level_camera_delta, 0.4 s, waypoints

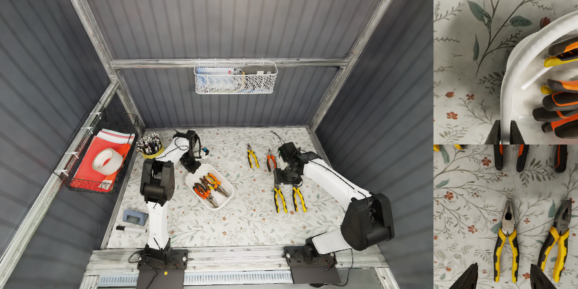R 303 771 388, 1 98 18, 100 -1 2, 51. L -136 824 476, 6 100 -6, 68 -9 -73, 7. Camera 884, -1 78 62, 100 1 0

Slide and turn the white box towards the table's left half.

R500500500500500500501 L526495514497549500493
